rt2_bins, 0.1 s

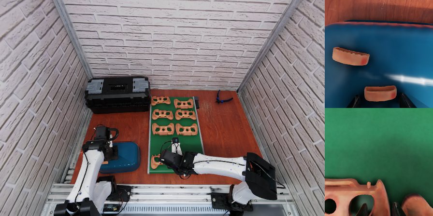R 184 -8 70, 51 10 -85, 17 -98 -1, 29. L 164 332 80, 21 4 -98, 22 -97 0, 42. Camera -110 72 900, 60 1 -80, 6 -100 4

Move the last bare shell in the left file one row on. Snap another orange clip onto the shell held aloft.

0 128 128 128 128 128 128 174 128 128 128 128 128 128 142
